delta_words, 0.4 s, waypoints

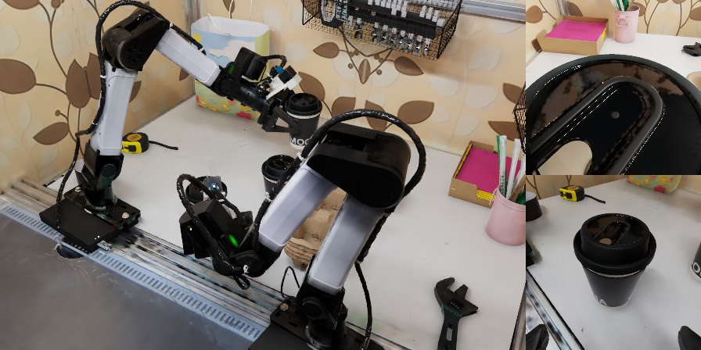R -94 663 791, -22 35 91, 97 -2 24, 91. L 93 605 1111, 87 34 -35, -37 -1 -93, 76. Camera 763, 0 57 82, 100 0 0

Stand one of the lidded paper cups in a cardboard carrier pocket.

R tipaway 0 open 1 L right 81 down 16 near 42 tipaway 1 cw 6 close 1
